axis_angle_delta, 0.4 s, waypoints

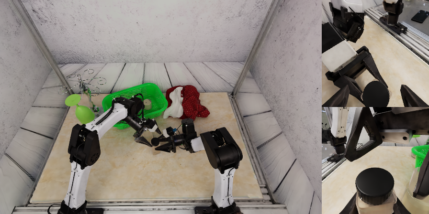R 302 -37 105, -17 98 -7, 99 16 -3, 43. L 303 -27 164, -45 -74 -50, -84 54 -4, 73. Camera -106 -59 898, 64 0 -77, -1 -100 -1

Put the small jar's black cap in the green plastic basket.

right gripper: 0.1
left position: 0.0 0.0 -1.7; rotation: 0.53 0.83 0.18 3.0; gripper: 7.4
